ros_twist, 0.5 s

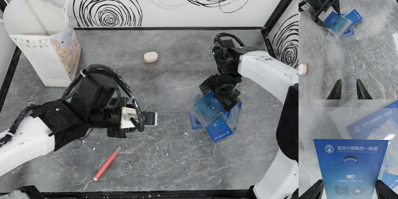R 349 -244 57, 0 1 -100, -75 -66 0, 79. L 233 20 170, 25 -68 -69, -93 4 -37, 25. Camera 3 1 721, 47 -1 -88, 0 -100 1

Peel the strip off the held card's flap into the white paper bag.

right_twist: {linear: {x: -0.024, y: 0.210, z: 0.087}, angular: {x: 0.20, y: -0.58, z: 1.02}}
right_gripper: {position: 0.065}
left_twist: {linear: {x: 0.000, y: 0.000, z: 0.000}, angular: {x: 0.00, y: 0.00, z: 0.00}}
left_gripper: {position: 0.024}
